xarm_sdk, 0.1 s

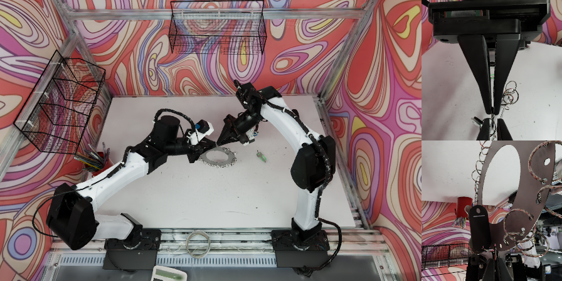R 281 -18 240, -28 72 -63, -94 -34 3, 2. L 268 14 244, 31 -86 -41, -94 -33 -1, 6. Camera -184 -1 937, 56 2 -83, 1 -100 -2
right.set_servo_cartesian([281.2, -18.0, 240.5, 177.3, 50.8, -72.3])
right.set_gripper_position(17)
left.set_servo_cartesian([268.5, 13.8, 244.0, -178.1, -65.9, -72.3])
left.set_gripper_position(60)

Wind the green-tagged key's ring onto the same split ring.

right.set_gripper_position(0)
left.set_servo_cartesian([268.5, 13.0, 237.3, -180.7, -64.5, -69.4])
left.set_gripper_position(53)
